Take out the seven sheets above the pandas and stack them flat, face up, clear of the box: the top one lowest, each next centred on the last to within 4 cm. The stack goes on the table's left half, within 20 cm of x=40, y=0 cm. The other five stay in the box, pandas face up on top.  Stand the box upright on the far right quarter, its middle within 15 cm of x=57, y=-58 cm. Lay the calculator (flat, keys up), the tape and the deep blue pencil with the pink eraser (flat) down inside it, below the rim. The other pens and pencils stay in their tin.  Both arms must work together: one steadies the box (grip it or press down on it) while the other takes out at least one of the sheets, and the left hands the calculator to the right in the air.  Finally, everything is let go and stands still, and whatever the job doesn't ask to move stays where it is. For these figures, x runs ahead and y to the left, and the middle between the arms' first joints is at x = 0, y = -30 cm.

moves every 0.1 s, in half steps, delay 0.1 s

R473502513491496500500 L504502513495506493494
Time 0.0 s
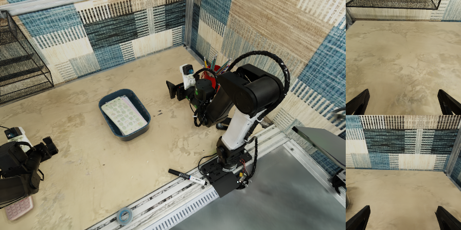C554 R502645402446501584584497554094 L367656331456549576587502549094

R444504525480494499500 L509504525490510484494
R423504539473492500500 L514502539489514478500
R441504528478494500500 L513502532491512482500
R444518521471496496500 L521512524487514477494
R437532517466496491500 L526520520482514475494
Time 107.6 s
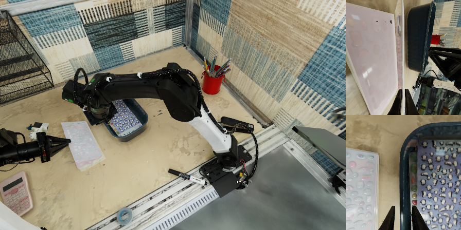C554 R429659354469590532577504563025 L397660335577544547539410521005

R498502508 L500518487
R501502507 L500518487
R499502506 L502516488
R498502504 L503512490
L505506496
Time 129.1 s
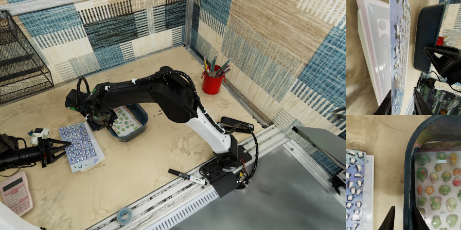C554 R427668354468589534577503564025 L395665332576546547537411526028

R501502498 L482504486502506510500
L481508485500506509500
L482510486500504509500
L487510491498504508500
L492508494500506509500
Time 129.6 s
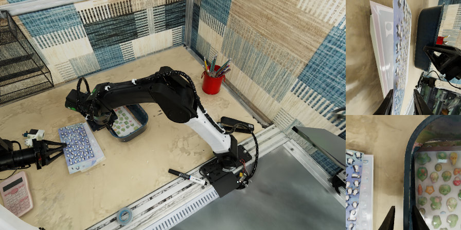C554 R427669354468589533577503564025 L393665330575546547538411525028

L496508495498506508500
L495508497498504508500
L495508497498504508500
L495508497498504508500
L495506497498504508500
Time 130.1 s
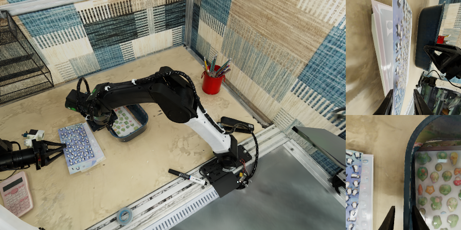C554 R427669354468589533577503564025 L392665330575547546540412525028

L496504498500502504500
L498504499
hold
hold
hold
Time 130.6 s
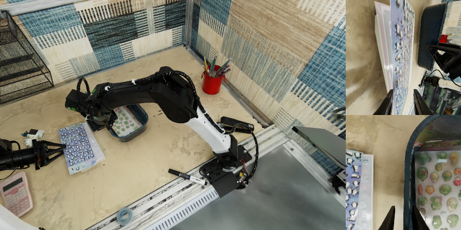C554 R427669354468589533577503564025 L392666330575549545542413525028

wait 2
L508500506
L517500511
R500500500502500501517 L524500515
R500500500502500501517 L529498517
R500500500502500501527 L526494516
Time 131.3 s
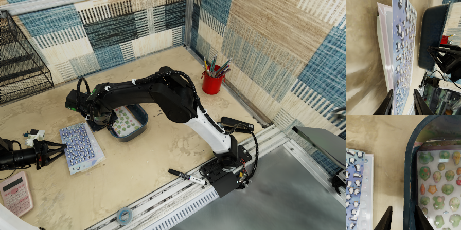C554 R427669354469589533576503564037 L393667331575549545541413526028

R500500500502500501518 L516488513
R500500500502500501509 L506484510
L505482507
L506482505
R498496504 L508482506
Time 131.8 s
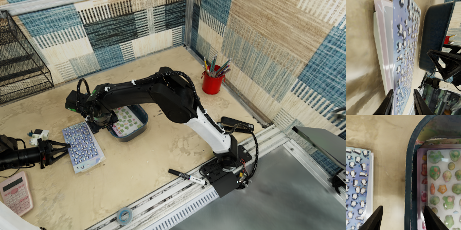C554 R427669354469589533576503565059 L395668332575549545541413527028

R498496504501500503518 L498482499
R500496504502500501518 L491486495
R501496503500500500509 L485492490
R501494503 L489494492
R501494503500500500517 L484494492
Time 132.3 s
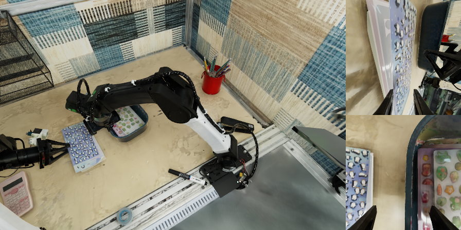C554 R427670354468589533576503565076 L394666331574549545542413526028

R501494503500500500518 L481496493
R501494503500500500510 L480498490
R501494503 L479500489
R501494503 L485504490
R501494503 L490508493
